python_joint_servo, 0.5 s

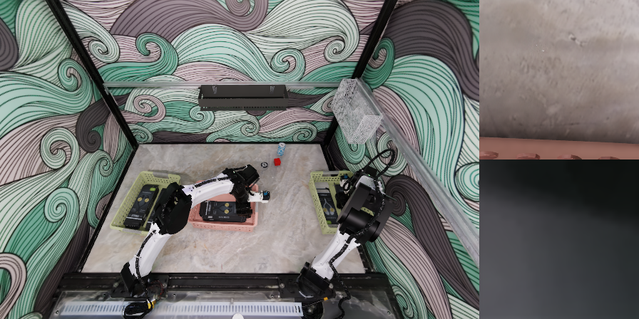R joints -37 113 76 -43 2 -38, 318 -550 31, 15 -14 -98, 1 -99 14, 70. L joints -48 136 112 -54 12 40, 310 -100 28, -2 -29 -96, -100 0 2, 83. Camera -133 -66 883, 65 1 -76, 0 -100 -1
right.servo_j([-0.648, 1.965, 1.333, -0.747, 0.029, -0.665])
right.gripper.move(0.070)
left.servo_j([-0.834, 2.376, 1.956, -0.941, 0.213, 0.699])
left.gripper.move(0.083)

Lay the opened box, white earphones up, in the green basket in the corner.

right.servo_j([-0.647, 1.965, 1.305, -0.690, 0.051, -0.669])
right.gripper.move(0.066)
left.gripper.move(0.084)
